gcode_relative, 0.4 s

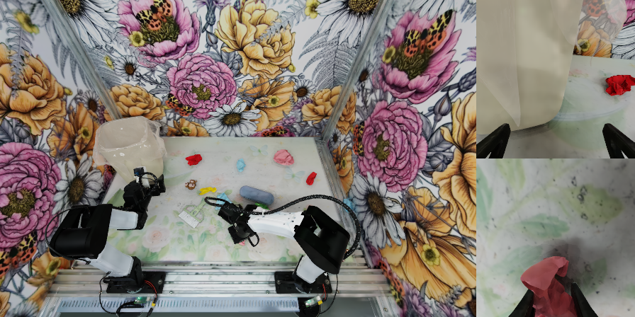R 171 -80 19, 15 7 -99, 46 -89 0, 34. L 398 327 103, 96 8 -26, 9 -100 4, 94. Camera -130 -72 878, 64 0 -77, 0 -100 0

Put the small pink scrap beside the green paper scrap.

T1 G91 G1 X0.5 Y-0.4 Z0.0 A0.0 B0.0 C0.0 S0.0
